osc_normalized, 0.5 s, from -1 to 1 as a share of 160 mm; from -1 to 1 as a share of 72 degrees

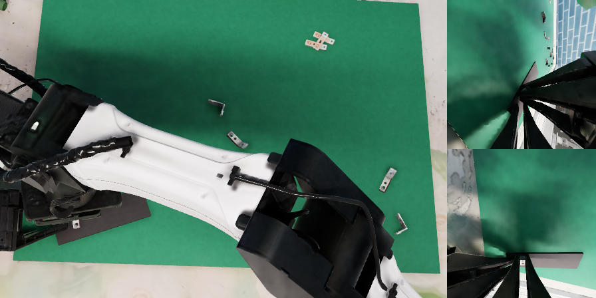R 213 109 22, -3 8 -100, 17 -98 -8, 7. L 194 132 19, 7 -85 -52, -17 -52 84, 7. Camera 1 -3 854, 32 -8 -94, -4 -100 7

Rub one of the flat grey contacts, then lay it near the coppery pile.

[0.152, -0.521, -0.010, -0.013, -0.002, 0.001, 1.00, 0.000, 0.000, 0.000, 0.002, 0.001, 0.000, 0.84]
